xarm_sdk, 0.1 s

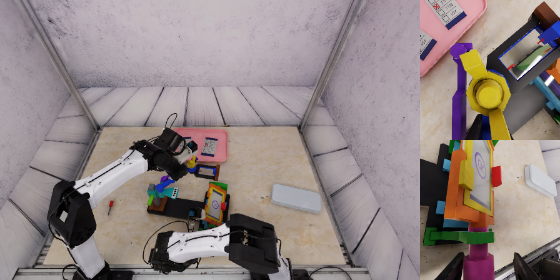R 123 -74 101, 56 -50 -66, -15 -84 52, 52. L 349 37 162, 29 -35 -89, -76 -65 1, 12. Camera -133 -67 892, 66 0 -75, 0 -100 0
right.set_servo_cartesian([123.4, -74.5, 101.4, 142.0, -33.1, 12.8])
right.set_gripper_position(491)
left.set_servo_cartesian([348.5, 37.2, 162.5, 179.7, -27.3, -49.3])
left.set_gripper_position(114)

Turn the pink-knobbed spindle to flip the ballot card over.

right.set_servo_cartesian([121.9, -67.6, 97.7, 144.8, -32.2, 10.3])
right.set_gripper_position(496)
left.set_servo_cartesian([348.6, 37.2, 162.4, 179.7, -27.3, -49.2])
left.set_gripper_position(91)
